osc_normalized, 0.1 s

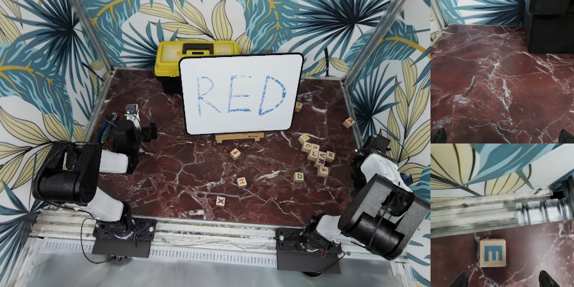R 166 -508 67, -10 -53 -84, -99 12 4, 60. L 381 318 85, 91 10 -39, 10 -99 -2, 93. Camera -116 2 841, 49 2 -87, 6 -100 1

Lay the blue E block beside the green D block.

[-0.004, 0.000, 0.002, 0.004, 0.006, -0.003, -0.31, 0.000, 0.000, 0.000, 0.000, 0.000, 0.000, -1.00]
